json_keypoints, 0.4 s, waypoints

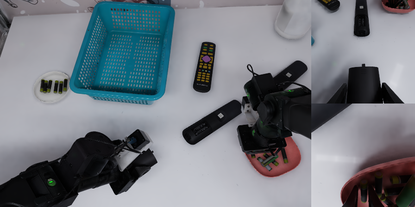R 256 -241 19, 0 0 -100, 12 -99 0, 14. L 198 52 77, 41 -61 -67, -83 -56 1, 50. Camera 10 -15 724, 47 4 -88, 3 -100 -3
{"right": {"points": [256.2, -240.7, 139.2, 253.8, -224.0, 19.1, 258.0, -258.0, 19.2]}, "left": {"points": [149.5, 126.2, 158.2, 169.5, 32.8, 77.6, 227.4, 72.0, 76.9]}}

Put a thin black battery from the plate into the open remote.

{"right": {"points": [257.2, -242.8, 138.1, 255.1, -227.6, 18.1, 258.8, -258.7, 18.2]}, "left": {"points": [149.4, 126.1, 158.3, 170.5, 33.4, 77.7, 226.4, 71.3, 77.0]}}
